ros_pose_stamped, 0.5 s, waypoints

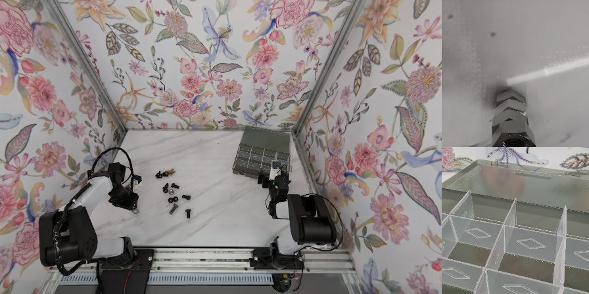R 370 -321 105, 95 -7 -30, -6 -100 4, 95. L 204 341 71, 0 -1 -100, -27 -96 1, 42. Camera -135 -69 899, 64 0 -77, 0 -100 0
right_pose: {position: {x: 0.3702, y: -0.3214, z: 0.1052}, orientation: {x: 0.806, y: -0.011, z: 0.591, w: 0.035}}
right_gripper: {position: 0.0946}
left_pose: {position: {x: 0.2037, y: 0.3405, z: 0.0707}, orientation: {x: 0.991, y: -0.136, z: 0.001, w: 0.003}}
left_gripper: {position: 0.0416}

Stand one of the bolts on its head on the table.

right_pose: {position: {x: 0.3703, y: -0.3214, z: 0.1055}, orientation: {x: 0.805, y: -0.011, z: 0.592, w: 0.035}}
left_pose: {position: {x: 0.2008, y: 0.3399, z: 0.0986}, orientation: {x: 0.991, y: -0.136, z: -0.001, w: 0.006}}
left_gripper: {position: 0.0421}
